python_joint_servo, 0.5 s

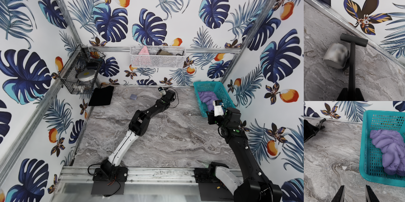R joints -8 55 40 -16 -15 -10, 330 -311 204, 86 12 -50, 15 -99 1, 27. L joints -38 159 136 -10 -23 -55, 601 -73 46, 85 -15 -50, 19 -80 57, 9. Camera -125 63 881, 63 0 -78, 1 -100 1
right.servo_j([-0.148, 0.968, 0.707, -0.272, -0.256, -0.167])
right.gripper.move(0.027)
left.servo_j([-0.659, 2.769, 2.370, -0.175, -0.408, -0.968])
left.gripper.move(0.009)

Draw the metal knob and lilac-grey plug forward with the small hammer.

right.gripper.move(0.028)
left.servo_j([-0.678, 2.629, 2.107, -0.048, -0.425, -0.979])
left.gripper.move(0.000)
